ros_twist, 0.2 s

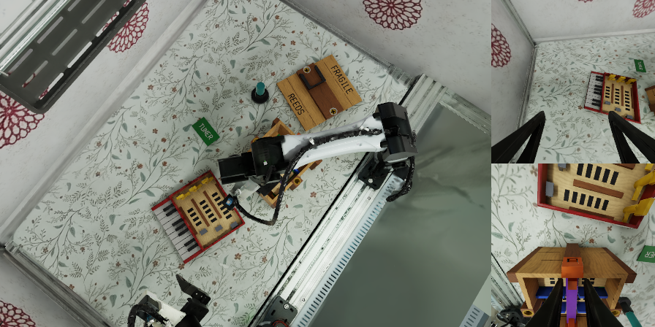R 269 -11 109, 2 7 -100, 99 -16 1, 27. L 270 330 227, 76 -7 -64, -10 -100 -1, 89. Camera 219 106 985, 11 -15 -98, -81 -59 0

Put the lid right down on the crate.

right_twist: {linear: {x: 0.002, y: 0.002, z: 0.008}, angular: {x: 0.02, y: -0.02, z: 0.04}}
right_gripper: {position: 0.028}
left_twist: {linear: {x: 0.000, y: 0.000, z: 0.000}, angular: {x: 0.00, y: 0.00, z: 0.00}}
left_gripper: {position: 0.089}
